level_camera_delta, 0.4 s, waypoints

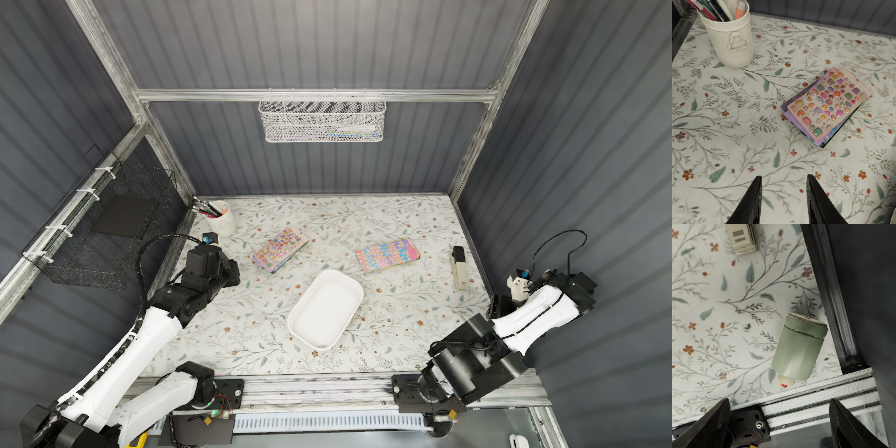R 442 720 267, 2 97 22, 95 5 -31, 72. L -310 693 413, -3 65 76, 99 -10 13, 29. Camera 876, 0 77 64, 100 0 0

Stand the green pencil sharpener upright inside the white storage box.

R517556504491531498501 L500500500500500500501
